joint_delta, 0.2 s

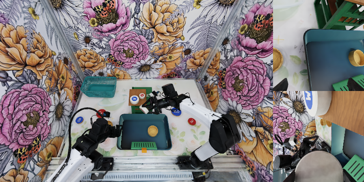R joints 27 91 67 -25 -57 53, 274 -7 221, -6 91 -42, -9 -42 -90, 63. L joints -30 30 27 -39 2 -27, 186 189 148, 63 -40 -67, -20 -91 36, 87. Camera -133 47 886, 64 1 -77, -1 -100 -2

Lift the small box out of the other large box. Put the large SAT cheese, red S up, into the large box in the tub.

R490456356764387682489 L369471457668398465501
